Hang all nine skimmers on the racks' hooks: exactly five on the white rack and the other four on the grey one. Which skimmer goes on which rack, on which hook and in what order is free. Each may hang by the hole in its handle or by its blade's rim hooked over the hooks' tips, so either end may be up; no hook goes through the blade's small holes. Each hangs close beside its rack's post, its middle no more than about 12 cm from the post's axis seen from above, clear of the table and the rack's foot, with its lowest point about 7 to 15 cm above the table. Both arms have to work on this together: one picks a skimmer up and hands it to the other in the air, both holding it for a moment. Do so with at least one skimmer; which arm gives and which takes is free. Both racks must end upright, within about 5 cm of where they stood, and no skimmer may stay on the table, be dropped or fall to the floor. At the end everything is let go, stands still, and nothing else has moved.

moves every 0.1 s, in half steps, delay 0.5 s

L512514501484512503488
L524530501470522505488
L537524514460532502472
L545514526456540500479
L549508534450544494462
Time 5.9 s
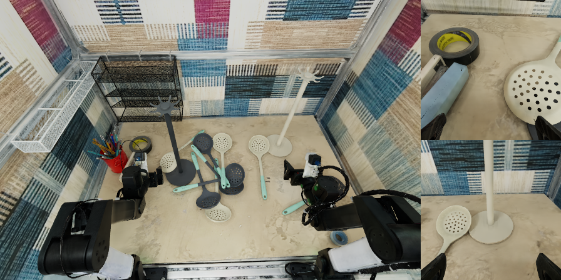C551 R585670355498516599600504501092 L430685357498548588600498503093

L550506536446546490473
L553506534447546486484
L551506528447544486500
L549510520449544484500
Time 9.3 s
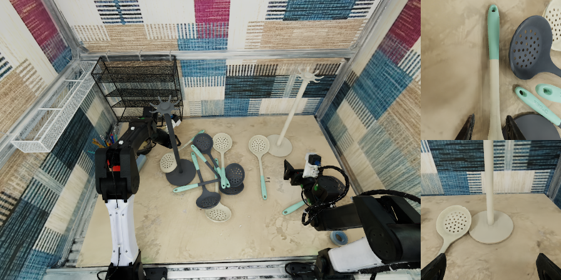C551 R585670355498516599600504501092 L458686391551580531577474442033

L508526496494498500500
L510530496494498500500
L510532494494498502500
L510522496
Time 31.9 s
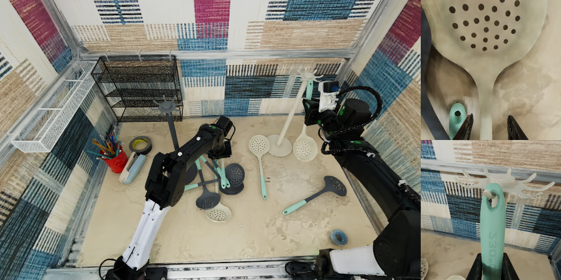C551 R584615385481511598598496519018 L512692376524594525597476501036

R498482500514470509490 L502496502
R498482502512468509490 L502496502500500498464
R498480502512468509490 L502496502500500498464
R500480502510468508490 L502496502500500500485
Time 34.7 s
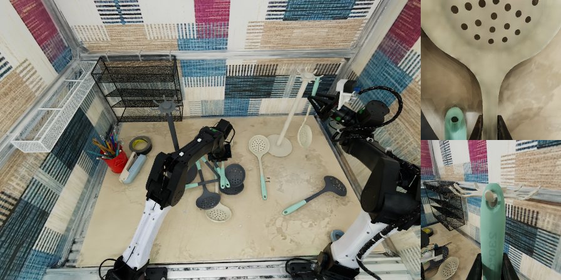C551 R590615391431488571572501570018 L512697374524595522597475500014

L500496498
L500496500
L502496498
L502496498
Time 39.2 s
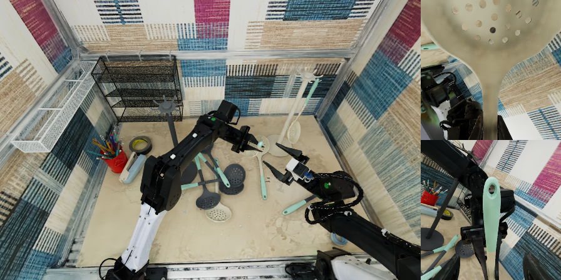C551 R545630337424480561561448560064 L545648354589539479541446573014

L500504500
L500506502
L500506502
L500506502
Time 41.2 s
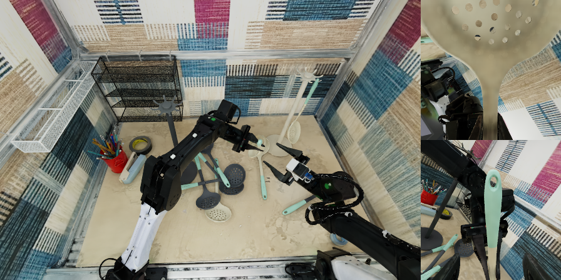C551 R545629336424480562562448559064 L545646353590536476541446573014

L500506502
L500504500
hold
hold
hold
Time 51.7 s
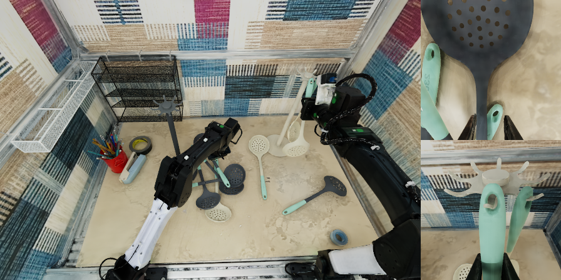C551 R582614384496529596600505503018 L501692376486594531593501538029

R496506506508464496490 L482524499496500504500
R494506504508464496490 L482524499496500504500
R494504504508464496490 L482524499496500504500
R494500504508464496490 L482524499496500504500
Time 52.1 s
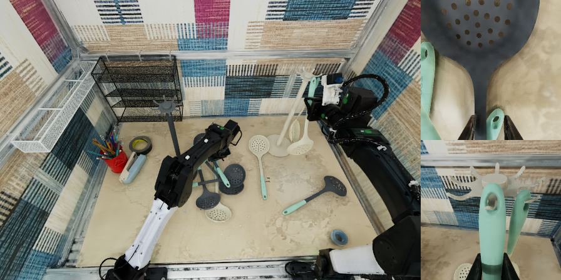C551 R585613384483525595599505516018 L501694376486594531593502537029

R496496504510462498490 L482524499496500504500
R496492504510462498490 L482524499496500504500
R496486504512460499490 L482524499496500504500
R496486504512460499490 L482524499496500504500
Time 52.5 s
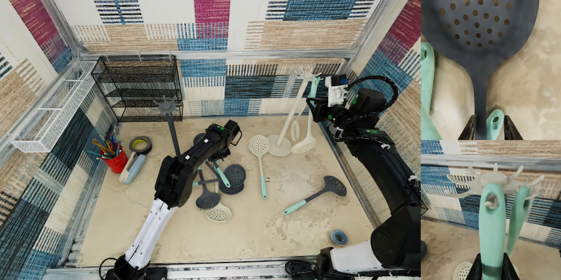C551 R587614385470522593595504530018 L501694376486594531593502537029

R496488504512458499490 L482524499496498504500
R496488502510458500490 L482524499496498504500
R498488504510466500490 L482524499496498504472
R498490504508474498490 L482524499496498504472
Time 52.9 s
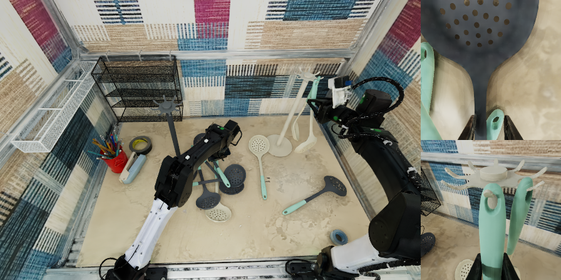C551 R589616386456520588590505544018 L501694376486594531593502537029

R498492504506482498490 L490524502496500500489
R502492506506486498490 L492522500
R506494508504488498490 L492522500
R506498508502490498490 L492522500
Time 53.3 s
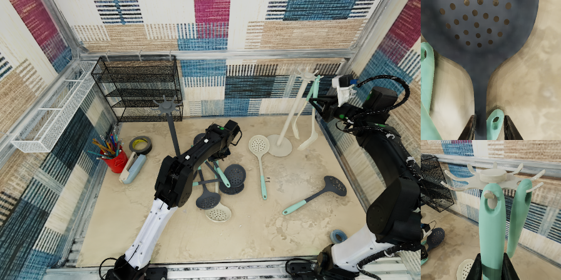C551 R591616387442516580581504559018 L501694376485594531593503537020

R504498506502494498490 L492520500
L492522500
L492520500
L492522500
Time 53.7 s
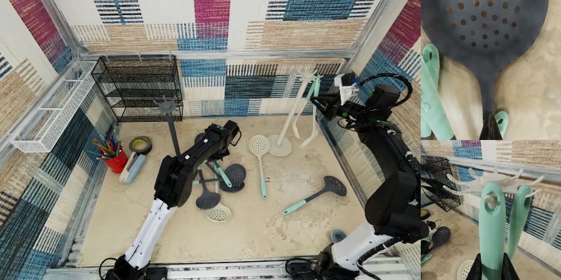C551 R591615388435513575576503565018 L500694376484594531593503537000

L492520500
L492520500
L492520500
L492520500
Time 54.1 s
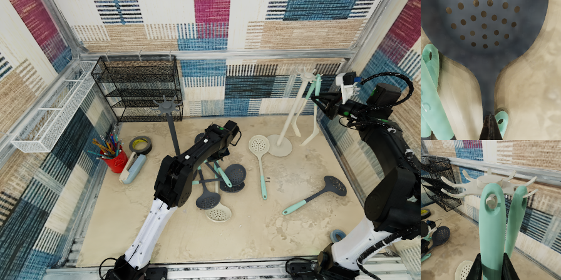C551 R592615389434512574575502566018 L500694376484594531593503537000

L492522500
L492520500
L492520500
L492520500
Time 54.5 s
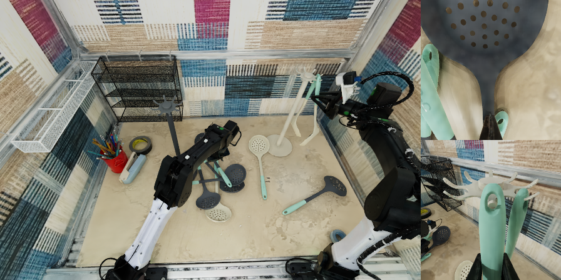C551 R592614389433512574574501567018 L500694376484594531593503537000

L492520500
R500498500500500500515 L492520500496500500527
R500498500500500500515 L492520500496500500527
R507498486500498500513 L489510485490498504519
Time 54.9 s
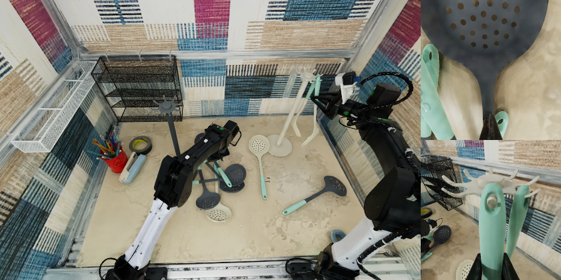C551 R592615389433513573574502567018 L500694376484594531593503537000

R511504474498494502500 L482498465482498505500
R526504455496494502500 L494482458474498491500
R535504439494494504500 L508466452469500475500
R535500433494494504508 L514450465474498465505
R527494431496494502508 L515440481482496463505
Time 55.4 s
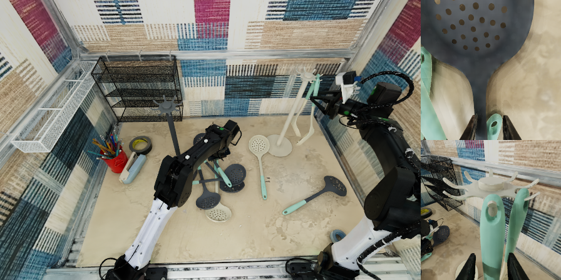C551 R592614389433513573574501568032 L501694378486594533593501537026

R517492439498494502505 L513432489488496465500
R508494450 L514428493493496470500
R506496460498498502500 L514428495497498474500
R506498466 L512428499501498480500
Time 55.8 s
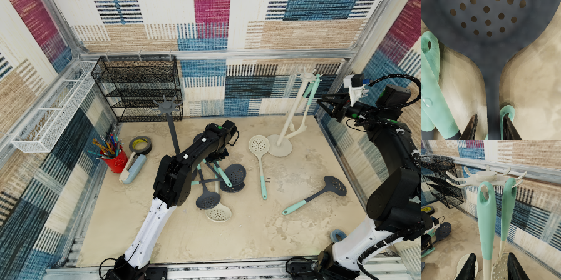C551 R598615385432513572573502568033 L499695373489597522593502537028

R505496470498500500500 L510426500505498482500
R505494470 L506426502507498484500
R503490472500502498500 L504430502507498484500
R503484474 L504428502507498486500
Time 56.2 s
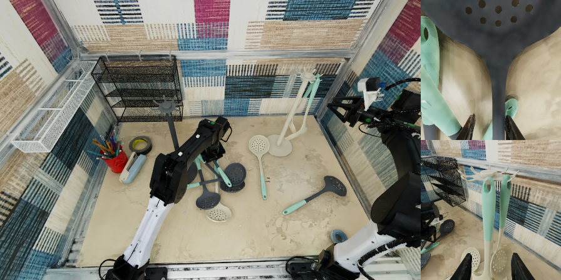C551 R604613379432513572573502569039 L498695372500599512591495541031

R503480474 L504430502507498486500
R499480478 L506432500507500488500
R495482482 L510432500509500488500
R491484484 L510432500508500490500
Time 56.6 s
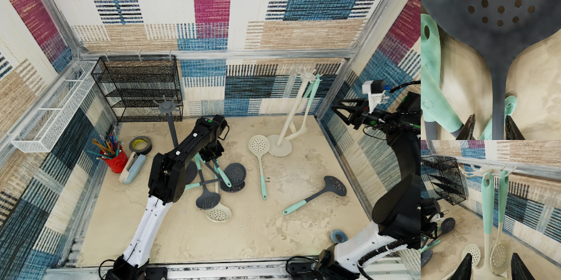C551 R606614376432513572573503568039 L498693372505599510590492543031

R491484484 L512432503508500490500
R491484486 L512432503508500490500
R491484486 L512434503510500490500
R493484488 L510444500508500490500
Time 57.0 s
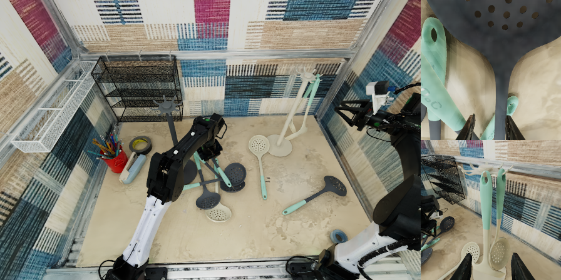C551 R608614375433514573574503567039 L497693372507599508589490544031

R494490490 L506458500506500494500
R498498496 L504484498
R500504500 L500508496
R502508502 L502514498
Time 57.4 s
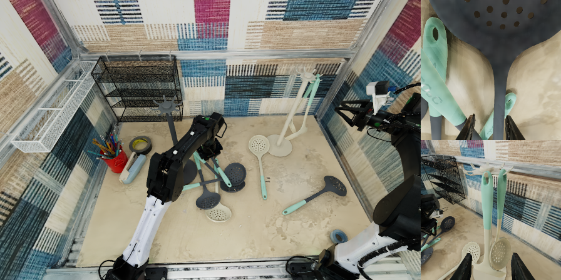C551 R608613374433514573574503568039 L497690372508599509589489544031

R502508502 L500514500
R502506502 L500514500
R502506502 L500514500
R502506502 L500512500
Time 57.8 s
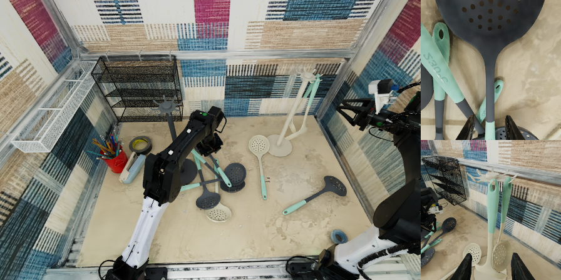C551 R607611373432513573573501568039 L498682373511598513589484543031

R502506502 L500514500
R502506502 L500512502
R502506502 L500512500
R502506502 L500512500
R502506502 L500508502
R502506502 L500506502
R502506502
R500506502
R500506502 L500496502
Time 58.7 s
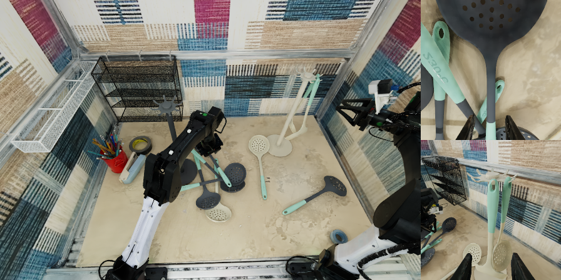C551 R607611373432513573573501568039 L498683373511599513589484543031

R500504502 L500494502
L500496502
L500496500
L500496502
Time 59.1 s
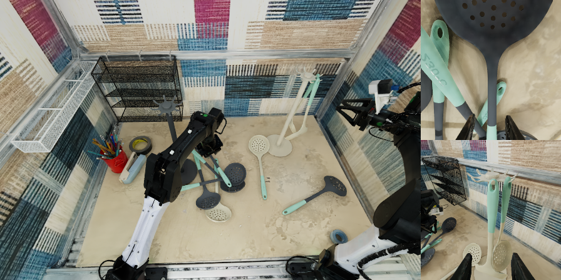C551 R607611373432513573573501568039 L498685373511599512589485543031

L507512516504502496500
L513526527506502494500
L515530529506502494500
L511540521
L507538512
L504534506500502498500
L502532502
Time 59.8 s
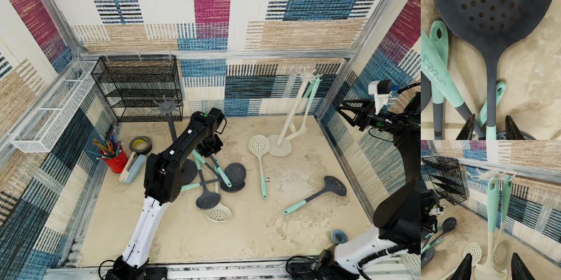C551 R607611373432513573573502568039 L498685373511599513589484543031

L502526502
L500530496496502502500
L498526494494502502500
L498528492494502502500
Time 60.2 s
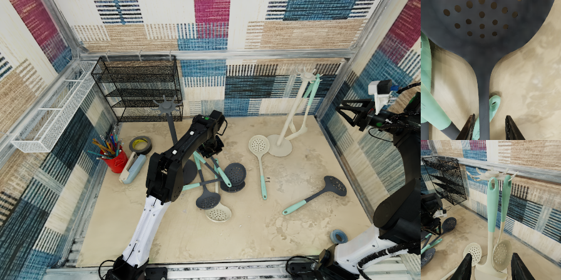C551 R607611373432513573573502568039 L500690376512598514589483543031

L498528492494502502500
L498520494
L498518492
L498518492
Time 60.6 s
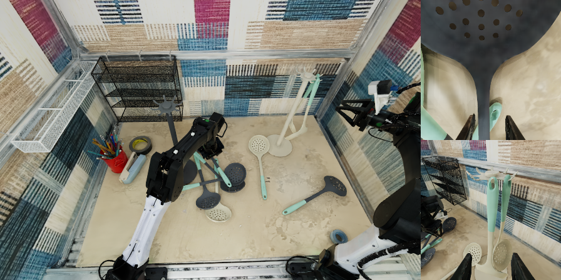C551 R607611373432513572573502568039 L500693376512598514589483543031

L498516492
L498516492
L498516492
L498516492
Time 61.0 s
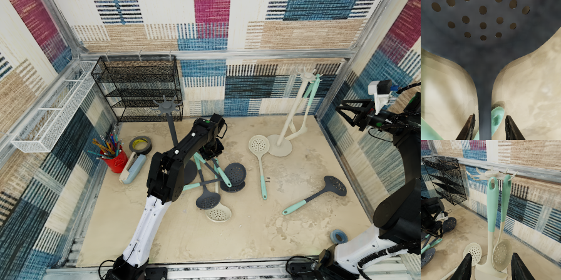C551 R607611373432513573573502568039 L500695376512598514589483543031

L498512494
L500504498498502500469
L500500500500502500469
L500496502502502500487
L500496502502502500488
L500496502502502500488
hold
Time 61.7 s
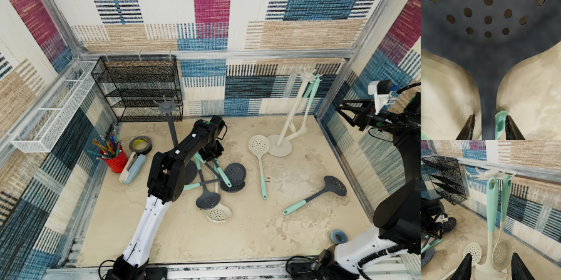C551 R607611373433513573573502568039 L500697375511599512589485543022

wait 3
L498496500
hold
L498496500
hold
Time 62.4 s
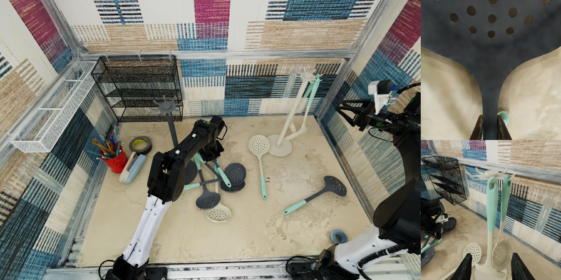C551 R607611373433513573573502568039 L500697375512599511589484543013

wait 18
R486486489512500497500 L502484496498506500490
R473472481520498493505 L506468490496512498490
R446466456530496491512 L534440500505528486490
R423452435536494490510 L567420513515540473490
R398448411543492488513 L608406511522554457490
R390446401549492488509 L636396500524566445490
R393454395550492490509 L648386463509550432490
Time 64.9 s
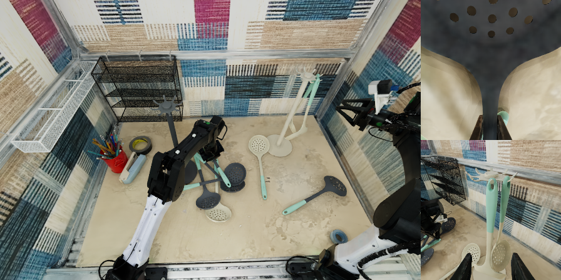C551 R607612373433512573574500568041 L500697375511599511590485541013

R397460395552494492500 L649374437491530422490
R399460387554494498500 L617374425467500422490
R397462379558494503500 L589378424449478428490
R398464365560490511500 L567394427433466435490
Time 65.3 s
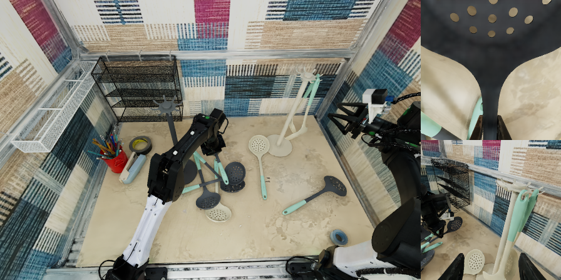C551 R595609363430504572571488569057 L505687377520597516594476523013

R398466355559484517500 L557408424423462440490
R416482370545484526500 L559402425415466440490
R431498389533484533500 L561390423413470438490
R437506427515488531500 L565366423415480434490
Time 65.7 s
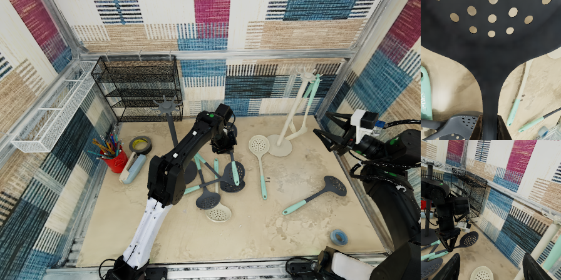C551 R577606346425491566565469569064 L521674369547588508587452512013

R436510457503490526500 L564350417415490432490
R445492474503492516500 L558338414427494439490
R457488486504496508500 L546336408436498449490
R480496503500504504500 L536338408456500462490
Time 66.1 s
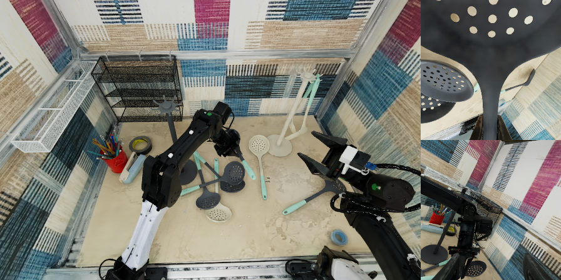C551 R560605325419471551559454567064 L528664359565575492570444544013

R495498512498508504500 L532338409471502469490
R505498512498510504500 L524354415485504473490
R506500510498508504500 L518374421491506478490
R506498508498506504500 L514414447491506482490
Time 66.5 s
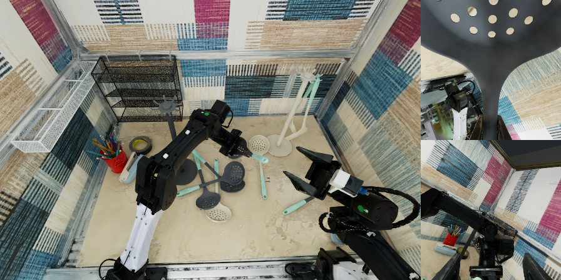C551 R547604312416460536553454571064 L533650349581554478552451570013

R504498506498506504500 L513448469491506484490
R504500504498506504500 L511472484489506487490
R502500504 L510480490489506487490
L510474490491506488490
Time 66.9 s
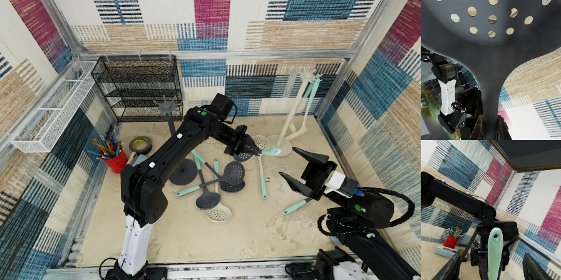C551 R545604313416459536553454571064 L536630337586544476546452575013

R502504502 L510474490493506488490
L509476488493508488490
R500504498 L507480488494508490490
R500504498 L506484490496506492490
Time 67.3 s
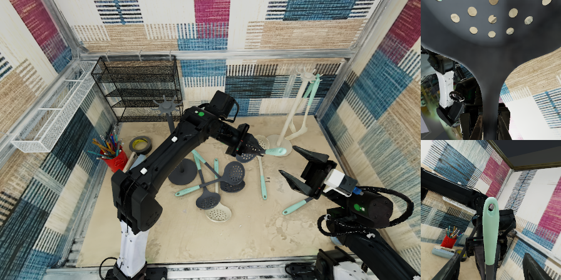C551 R545604314418459539555455570064 L537625333587542476544452576013

L504490494498504494490
R500504498 L504494498
R500504498
hold
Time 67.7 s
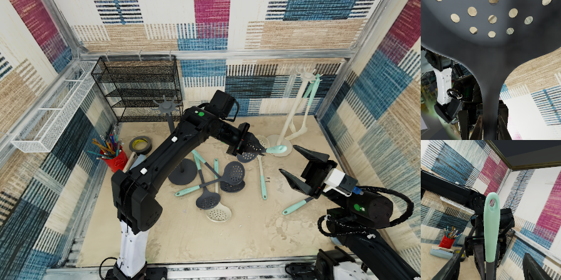C551 R546604314418458540557456570064 L538623333588539474543453577013

hold
hold
hold
hold
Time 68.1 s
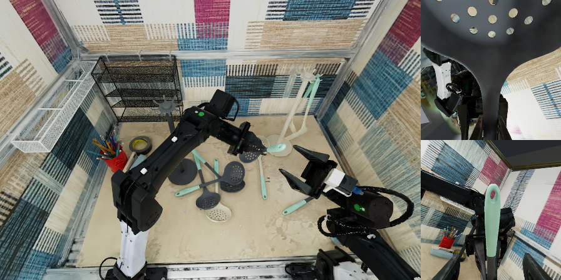C551 R546604314418458540557456570064 L538621332589536472543452576013

hold
hold
L500504502
hold
hold
L500504502
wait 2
R494484500508498506500
R490466502515498513500
R477470517511496515500
R475478533501498514500
R476478537499500512500
R481468525504504510500
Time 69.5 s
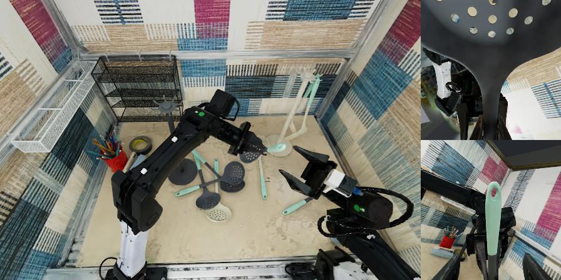C551 R546604314418458539556455569064 L538621332589536472544452576013

R483460513508504508500
R486458509510504508500
R487468513506506506500
R491476518504506504500
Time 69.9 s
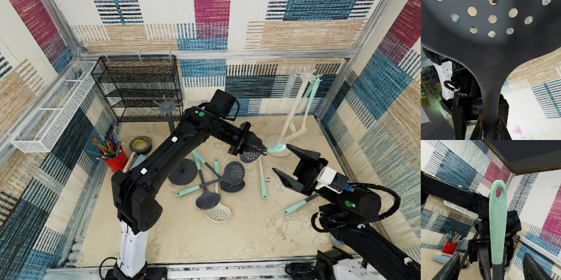C551 R541605316418456535554458573064 L538621332589536472544452576013

R489474512504504504500
R485470511504502504500
R488474509
R493478512
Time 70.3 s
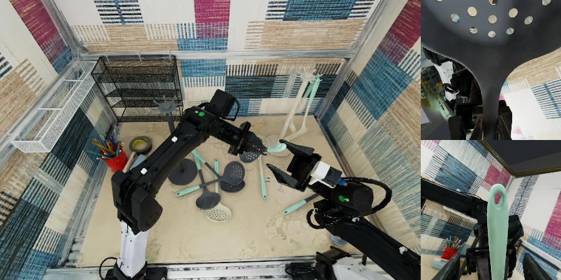C551 R537602318418453533554458573064 L538621332589536472543452576013

R499484514
R499486512
R499486512
R499486512
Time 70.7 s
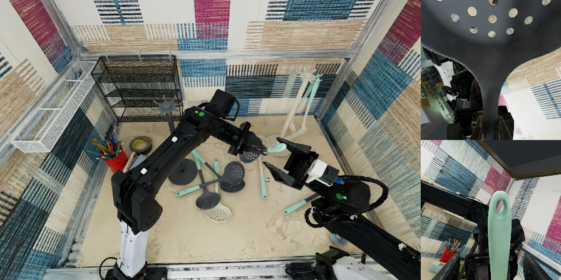C551 R535600318418452531553457573064 L538621332589536472543452576013

R502488510500504502460
R502494506500502500460
R500498502500502500460
R500500500500500500475
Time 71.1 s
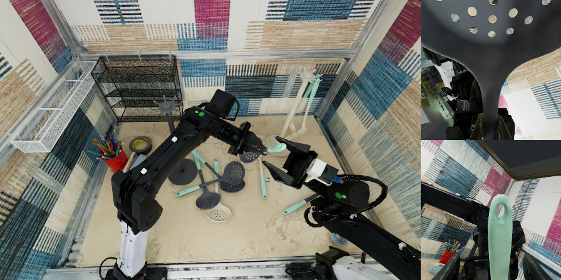C551 R535599318418451531554457573064 L538621332589536472543452576013

R500500500500500500481
R500500500500500500481
R500500500500500500481
hold
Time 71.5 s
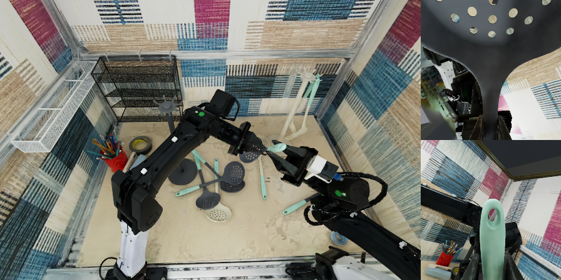C551 R535598319419451533555457572022 L538621332589536472543452576013

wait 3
L500498500500500500520
L498498500500500500520
R513500483506494500490 L482498495496502504517
R526500463512490503490 L464498492492504506500
R552530492490500504490 L444504500499500516500
R573562529466512502490 L427510511507496522500
R581558570448528506490 L436512509530494535500
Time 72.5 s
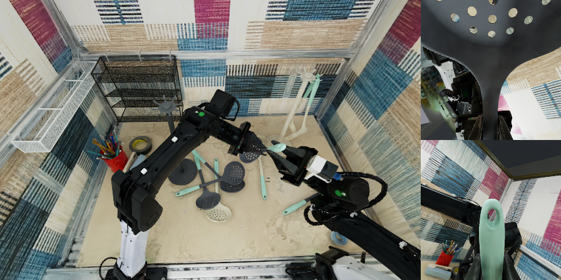C551 R535598319419451533555458572020 L538621332589536472543452576023

R578540594442536509490 L450518500550492546500
R571524605437542513490 L467522479564492553500
R575514615437548513490 L476526457567494559500
R579508612437552511490 L468504449576492555500
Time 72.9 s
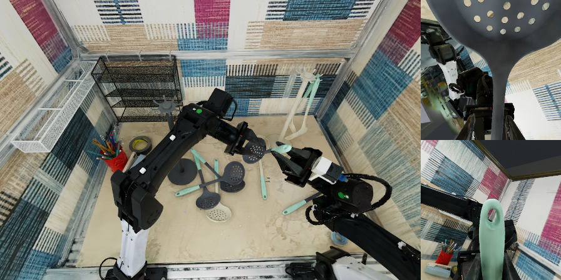C551 R540600320421451536557460571020 L534621332588539472545454576031

R583512606438556509490 L456484458582488552500
R586520596436558505490 L439468473586482544505
R588528590436560499490 L432458489588478536505
R594536584434562493490 L417462486565484517505
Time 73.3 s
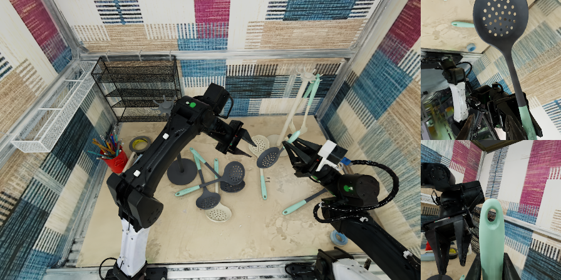C551 R551605334431462562572480567020 L529624333579560485552448567031

R599542578434562489490 L405466482544492498500
R599532568439560487490 L381476513519490481500
R597518562445558484490 L370482542507486470500
R577492567467546487490 L361482572512478464500
